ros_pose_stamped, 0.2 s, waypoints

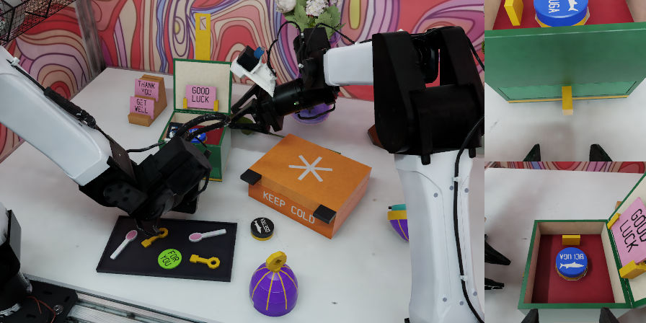R 393 53 132, -10 89 -44, 99 11 0, 44. L 278 126 38, 81 10 -57, 9 -100 -4, 32. Camera -243 -130 566, 74 20 -64, 26 -97 0
right_pose: {position: {x: 0.3932, y: 0.0525, z: 0.1324}, orientation: {x: -0.568, y: -0.632, z: -0.352, w: 0.394}}
right_gripper: {position: 0.0437}
left_pose: {position: {x: 0.2775, y: 0.1264, z: 0.0380}, orientation: {x: -0.887, y: -0.031, z: -0.459, w: 0.039}}
left_gripper: {position: 0.0322}

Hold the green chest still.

right_pose: {position: {x: 0.3931, y: 0.0525, z: 0.1325}, orientation: {x: -0.568, y: -0.631, z: -0.351, w: 0.395}}
right_gripper: {position: 0.0445}
left_pose: {position: {x: 0.2876, y: 0.1258, z: 0.0493}, orientation: {x: -0.873, y: -0.051, z: -0.485, w: 0.031}}
left_gripper: {position: 0.0282}
